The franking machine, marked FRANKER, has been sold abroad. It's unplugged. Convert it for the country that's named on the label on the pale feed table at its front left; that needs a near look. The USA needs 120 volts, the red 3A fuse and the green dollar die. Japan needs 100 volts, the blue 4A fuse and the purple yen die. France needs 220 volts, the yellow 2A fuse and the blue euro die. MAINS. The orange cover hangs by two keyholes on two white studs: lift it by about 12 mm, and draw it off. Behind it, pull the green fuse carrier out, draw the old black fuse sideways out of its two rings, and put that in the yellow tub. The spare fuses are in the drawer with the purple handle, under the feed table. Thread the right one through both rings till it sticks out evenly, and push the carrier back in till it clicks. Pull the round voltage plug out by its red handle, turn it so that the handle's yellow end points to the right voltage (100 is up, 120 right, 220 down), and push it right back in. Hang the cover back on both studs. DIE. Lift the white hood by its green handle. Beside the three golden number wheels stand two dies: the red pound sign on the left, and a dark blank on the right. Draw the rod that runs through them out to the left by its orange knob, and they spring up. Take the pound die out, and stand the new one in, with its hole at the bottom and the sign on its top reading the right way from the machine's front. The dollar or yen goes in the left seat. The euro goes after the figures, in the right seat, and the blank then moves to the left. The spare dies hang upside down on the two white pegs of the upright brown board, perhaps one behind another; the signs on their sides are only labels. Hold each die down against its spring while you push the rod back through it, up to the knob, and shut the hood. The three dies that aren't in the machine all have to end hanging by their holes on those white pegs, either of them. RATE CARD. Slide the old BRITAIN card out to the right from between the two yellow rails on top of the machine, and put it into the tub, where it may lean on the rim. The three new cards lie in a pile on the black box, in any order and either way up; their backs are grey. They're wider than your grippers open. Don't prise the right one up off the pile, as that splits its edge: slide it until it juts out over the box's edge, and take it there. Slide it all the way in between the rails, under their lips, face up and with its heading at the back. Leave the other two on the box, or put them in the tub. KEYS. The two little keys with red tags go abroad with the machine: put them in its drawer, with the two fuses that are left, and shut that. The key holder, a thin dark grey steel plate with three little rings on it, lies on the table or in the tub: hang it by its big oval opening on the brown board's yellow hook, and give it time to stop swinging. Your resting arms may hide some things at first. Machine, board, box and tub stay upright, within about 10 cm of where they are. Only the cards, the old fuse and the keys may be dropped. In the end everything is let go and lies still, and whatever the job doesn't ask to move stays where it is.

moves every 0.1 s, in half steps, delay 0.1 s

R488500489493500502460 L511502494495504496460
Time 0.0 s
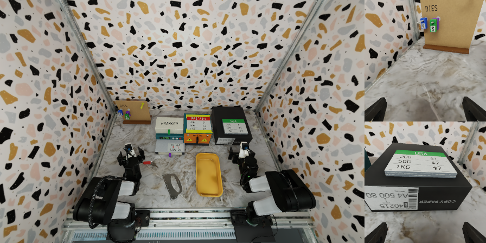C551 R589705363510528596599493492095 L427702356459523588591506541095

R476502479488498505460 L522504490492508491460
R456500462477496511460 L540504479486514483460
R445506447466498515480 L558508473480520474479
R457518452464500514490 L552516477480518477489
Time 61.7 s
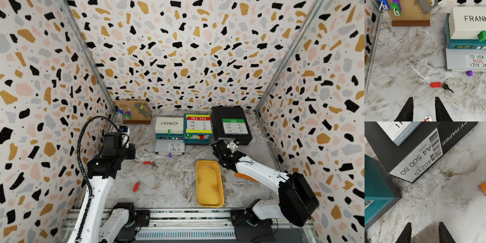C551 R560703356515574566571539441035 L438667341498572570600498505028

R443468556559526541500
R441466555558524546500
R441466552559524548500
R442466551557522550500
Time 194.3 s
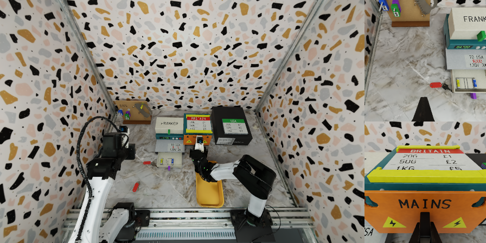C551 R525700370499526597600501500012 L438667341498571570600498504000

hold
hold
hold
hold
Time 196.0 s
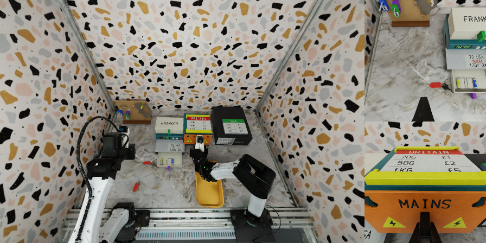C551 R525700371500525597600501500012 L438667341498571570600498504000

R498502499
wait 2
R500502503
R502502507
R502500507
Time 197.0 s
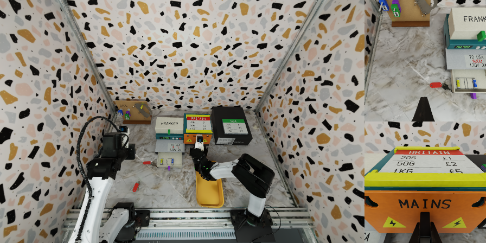C551 R525700372500525597600501500012 L438667341498571570600498504000

hold
R500502503
R502500504
R502500510
R502500513
R501500517
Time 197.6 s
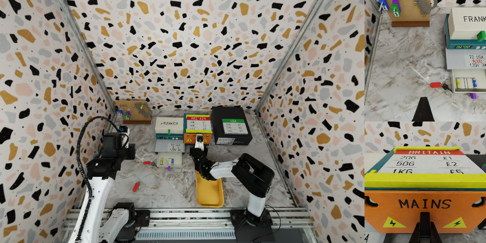C551 R526700373500525597600501500012 L438667341498571570600498504000

R500500516
R499498510
R499498504
hold
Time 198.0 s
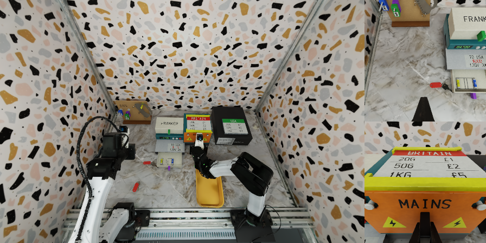C551 R526700375500525597600501500012 L438667341498571570600498504000

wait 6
R500500500500500500509
R500502500
R500508500
R500512500
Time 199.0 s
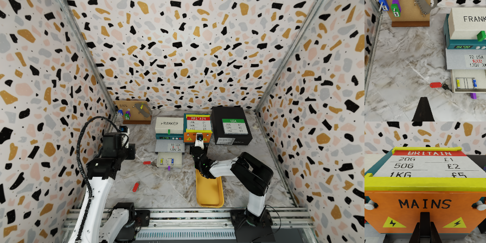C551 R526700375500525597600501500012 L438667341498571570600498504000

R500512500
R500512500
R501512498500500500514
R501510498500500500511
R500510497498500499505
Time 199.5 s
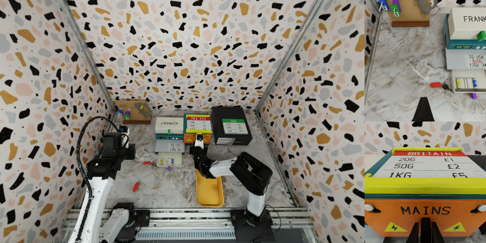C551 R526701376500525597600501499020 L438667341498571570600498504000

R498510493
R497508492
R498508493
R501508493
R502508494
R502508494
R502508494
R502508494
R501508496
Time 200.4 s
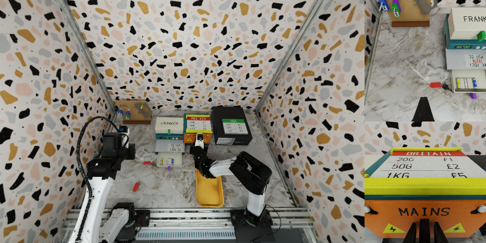C551 R526701376500524597600501499023 L438667341498571570600498504000

R501506496
R503504497
R504504498
R504502498
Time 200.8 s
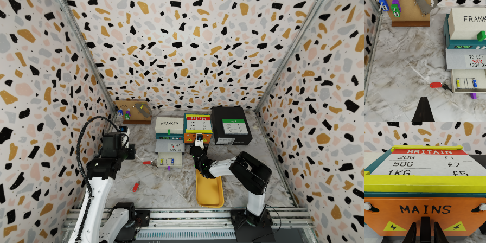C551 R526702375500525597600500500023 L438667341498571570600498504000

hold
hold
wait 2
R499496489502500501508 L502506501497494495536
R500494479502500501508 L503514503491490489536
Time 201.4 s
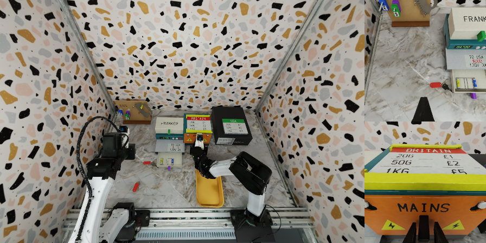C551 R526702375501526597600499499024 L438667341498571570600498504006

R501484453500500503505 L506528505486478480522
R503468436 L509538505480470472500
R524446436499502507500 L512540505478466467500
R546434444495504509500 L511540502478464467500
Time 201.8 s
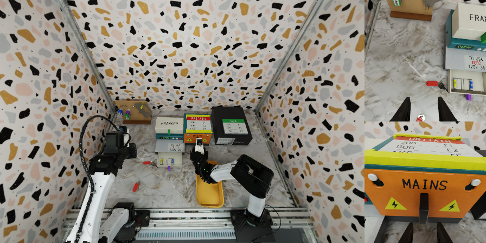C551 R526704367500528596600496501030 L439671342499576565599490514035

R549446466493504508500 L507528501483470474500
R561458473488504505500 L508524499484472478500
R569472478482502500500 L508522499484472478500
R584474477477500499500 L510524501483472480500
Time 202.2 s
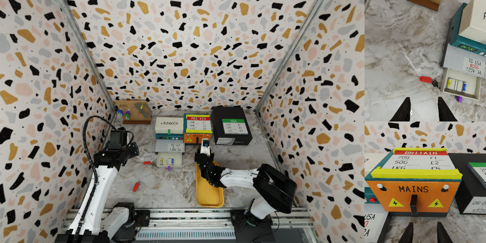C551 R533694360499530595600500501030 L440676343499582558593480530035

R585468476476498500500 L509524502483470480500
R580470472475496502500 L509522502483470480500
R577478469472494499500 L509520502483468480500
R552496477476494497500 L506512500488476487500
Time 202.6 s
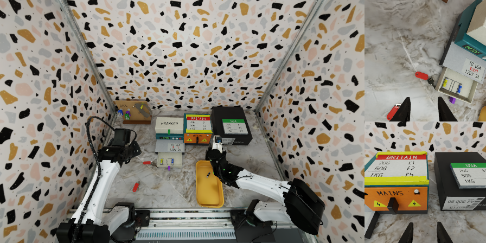C551 R547686357501537593600502498030 L441680344500586550586474544035

R551496475476494497500 L507514498488476487500
R554488475476492497500 L507518498486476485500
R569468473476494500500 L507524501482472484500
R546460481485494502500 L507518501485478490500
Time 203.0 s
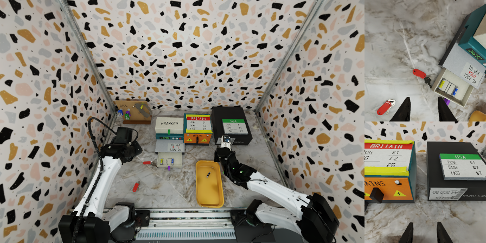C551 R557685353502548588600500498030 L442683344500589546578471556035

R541458480485490502500 L510516498486478488500
R548464478480488501500 L510516498486476488500
R568458474477492502500 L510522498482470487500
R543456479487490502500 L508518497485478490500
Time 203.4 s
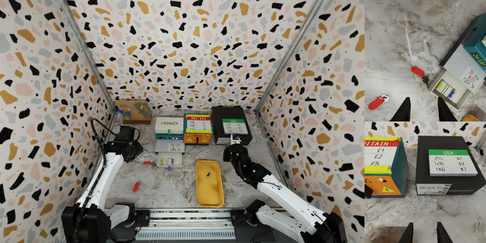C551 R568681351503556583600500497030 L443686345501591540569470566035

R535458478486486501500 L508518497484476491500
R542464473482486500500 L507520495482474490500
R562452472480488501500 L508526497479470490500
R539452476489488504500 L507522492482478493500
